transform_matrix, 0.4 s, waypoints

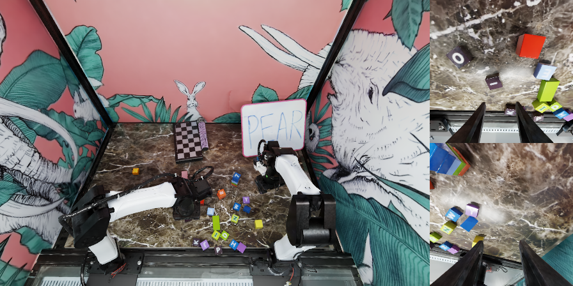R 269 -293 105, -1 0 -100, 40 -92 -1, 59. L 160 34 68, 1 -1 -100, 5 -100 1, 48. Camera -111 -73 895, 62 1 -78, 1 -100 0
right matrix: 0.917 0.398 -0.013 0.269 0.398 -0.918 0.001 -0.293 -0.011 -0.006 -1.000 0.105; gripper: 0.059
left matrix: 0.999 0.047 0.007 0.160 0.047 -0.999 -0.005 0.034 0.007 0.006 -1.000 0.068; gripper: 0.048

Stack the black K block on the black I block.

right matrix: 0.917 0.398 -0.012 0.269 0.398 -0.917 0.001 -0.293 -0.011 -0.005 -1.000 0.105; gripper: 0.060
left matrix: 0.716 -0.698 0.003 0.118 -0.698 -0.716 0.012 0.025 -0.006 -0.010 -1.000 0.074
